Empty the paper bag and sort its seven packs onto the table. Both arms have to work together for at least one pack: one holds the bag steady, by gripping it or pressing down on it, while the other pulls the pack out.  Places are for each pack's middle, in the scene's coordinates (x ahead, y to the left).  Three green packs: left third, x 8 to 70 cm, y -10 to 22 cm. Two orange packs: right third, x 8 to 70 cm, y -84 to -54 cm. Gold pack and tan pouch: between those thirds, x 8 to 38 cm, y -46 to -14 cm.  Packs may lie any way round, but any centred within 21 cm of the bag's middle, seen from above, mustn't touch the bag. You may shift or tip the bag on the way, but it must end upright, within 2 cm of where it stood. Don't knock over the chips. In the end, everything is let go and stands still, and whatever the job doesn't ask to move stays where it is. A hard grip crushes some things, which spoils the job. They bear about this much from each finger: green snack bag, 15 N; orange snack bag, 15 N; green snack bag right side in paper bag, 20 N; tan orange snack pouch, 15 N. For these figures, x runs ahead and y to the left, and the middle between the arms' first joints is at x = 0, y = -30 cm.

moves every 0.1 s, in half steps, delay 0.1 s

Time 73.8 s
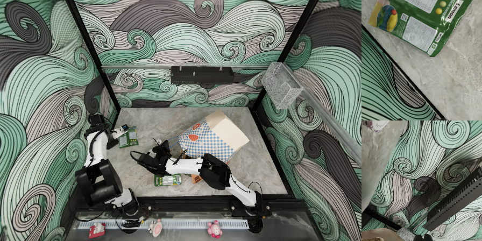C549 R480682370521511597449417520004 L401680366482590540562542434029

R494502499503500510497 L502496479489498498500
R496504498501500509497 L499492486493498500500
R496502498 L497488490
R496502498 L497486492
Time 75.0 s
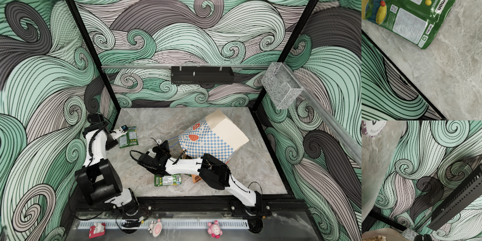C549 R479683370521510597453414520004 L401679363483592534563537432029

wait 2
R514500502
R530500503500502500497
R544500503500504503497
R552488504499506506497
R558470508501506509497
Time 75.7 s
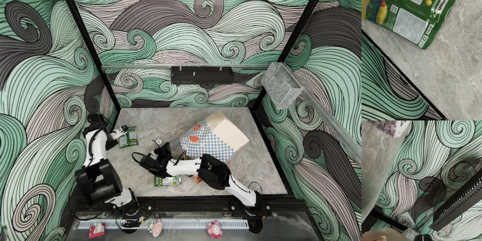C549 R482687369522511597451415520004 L401679363483592535563537432029

R564464510501508512497
R567470510500508510497
R565474512499508508497
R568482508499508506497
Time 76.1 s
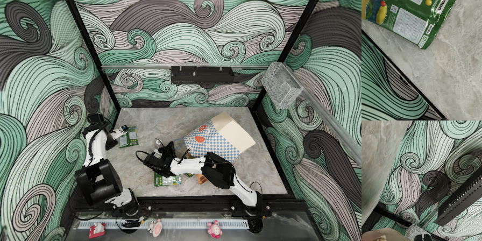C549 R488685370524511596455413521004 L401679363483592535563537432029

R569486507498506504497
R569488507498506504497
R568488505496506505497
R565484507498506507497
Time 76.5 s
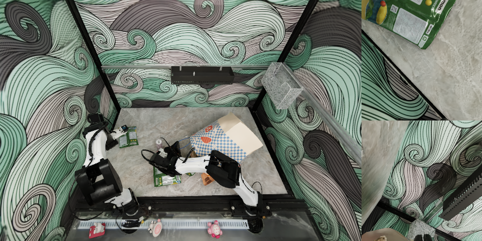C549 R497685370527511596457413522003 L401679363483592535563537432029

R564484506498504507497
R566488506
R565490507
R561492510496500501497
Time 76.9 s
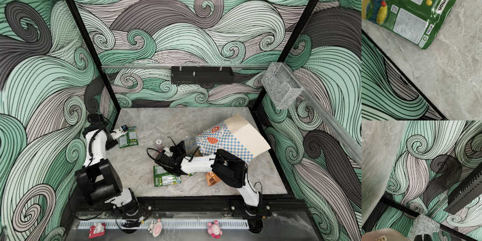C549 R505684370530511595459412523003 L401679363483592535563537432029

R559490509
R555490507493496500497
R555490507493496500497
R552490507493494500497
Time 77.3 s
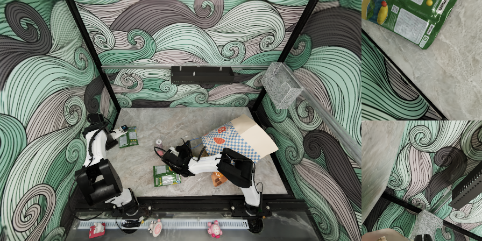C549 R513684370531510595460411523003 L401679363483592535563538432029

R552492507493492498497
R553492508492492496497
R551488509492490496497
R534486510493492498497
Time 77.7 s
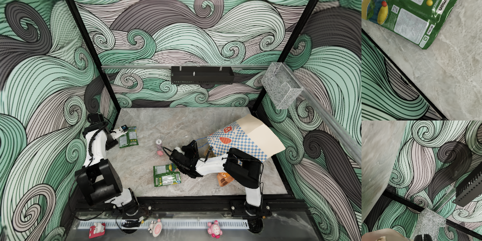C549 R521684370531511595460411523003 L401679363483592535563538432029

R530484510494490495497
R527482513491488491497
R528484512489486488497
R523482511492488489497
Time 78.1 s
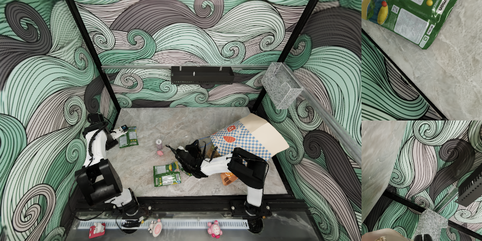C549 R526683371529512595460411524003 L401679363483592535563538432029

R519482509493490488497
R516482505492488486497
R520480507491488484497
R523476508491490484497
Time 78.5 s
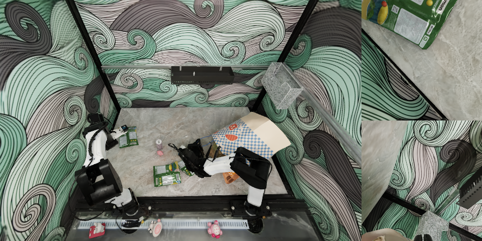C549 R528683373527513595460412524003 L401679363483592535563538432029

R523476508493490483497
R516480505493490483497
R511484502493490483497
R507484502494490485497
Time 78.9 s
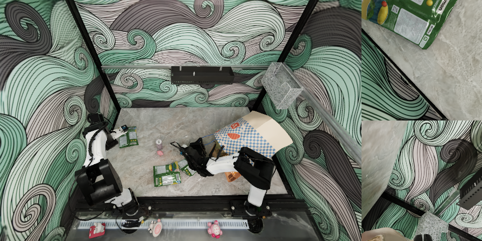C549 R531682374527514595459412525004 L401679363483592535563538432029

R507484500495492486497
R507484500495492486497
R508484501495492486497
R507484500496494488497
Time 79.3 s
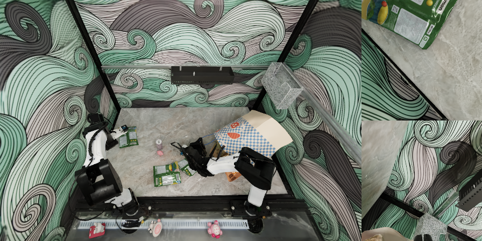C549 R531681374525515596457413525004 L401679363483592535563538432029

R503490500496496488497
R500500500496498491497
R499506498498498494497
R500506500
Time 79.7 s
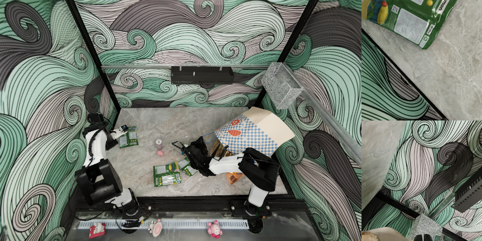C549 R531679374524515596454415524004 L401679363483592535563538432029

R500504500
hold
hold
hold
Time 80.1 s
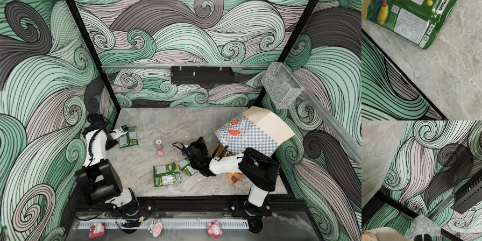C549 R532680374524515596452416525004 L401679363483592535563538432029

hold
hold
hold
hold
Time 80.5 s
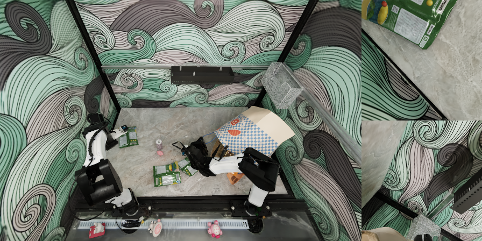C549 R532680374523515596452416525004 L401679363483592535563538432029

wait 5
R500498510499500498497 L529498492496508495500
R499492518496498495497 L560494484493516490500
R498490524496498495497 L572494477489520488500
R496484528494496492497 L589496472485524483500
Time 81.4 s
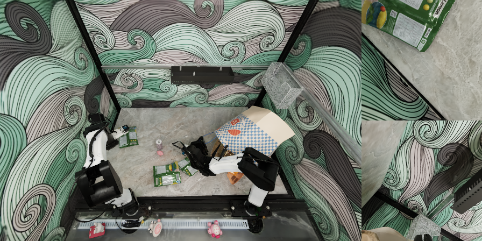C549 R532679375524515596452416525004 L404678363485592536561537430029

R491482529492492489497 L591500466483524483500
R489482525492492486497 L586504465483522483500
R489478523491490481497 L591502461480522483500
R489474523491490477497 L592502460479522481500
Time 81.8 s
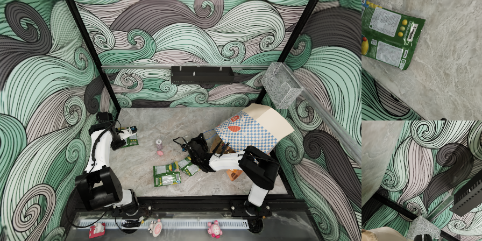C549 R532677379524516596452416526004 L417676361495594533553531421029

R487472519492490479497 L586502462480520483500
R486466518492488486497 L587502459479520481500
R485466516493486490497 L585502458480518483500
R485464513492486493497 L582500460480518483500
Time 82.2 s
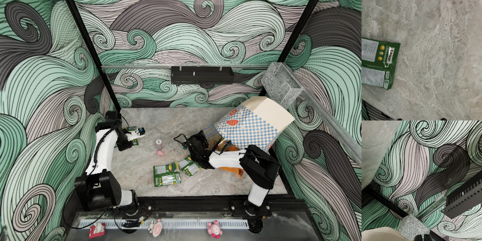C549 R532674382525515595443423528004 L430675358505596528544523413029

R486466508495488496497 L558502465482510486500
R486464505497488500497 L546502469483508487500
R490462503498490501497 L542504469483506490500
R491462504498490504497 L545504470484508492500
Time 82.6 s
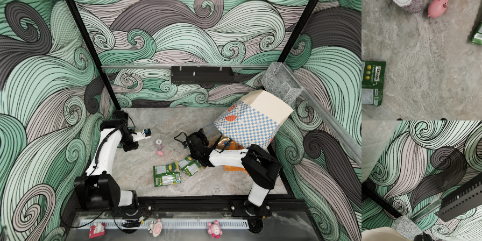C549 R532672384525516596438427528004 L439673355512596523539517409029

R492462503499490506497 L540506473484508492500
R491464504500490507497 L531506475484506492500
R490468503500490507497 L527506476487504492500
R488470504499490508497 L525508477485504493500
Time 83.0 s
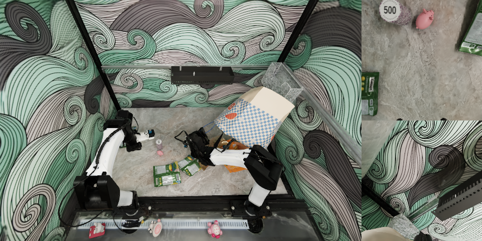C549 R532670384525516596436428529004 L444673354516597521535514407029

R490468503500490510497 L525510477485504493500
R490466503500490510497 L525508477485504493500
R491468501501490509497 L522508479486504495500
R490472503501490509497 L516510481488502497500
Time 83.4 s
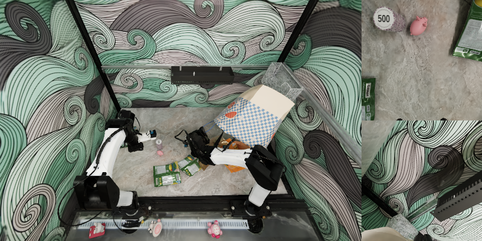C549 R532669384524517596436429529004 L447672353518596519533512406029

R490474503501492509497 L510510483488500497500
R490476503501492512497 L507512482488500497500
R490476503501492512497 L505512484488500497500
R490476500501492512497 L505512484488500497500
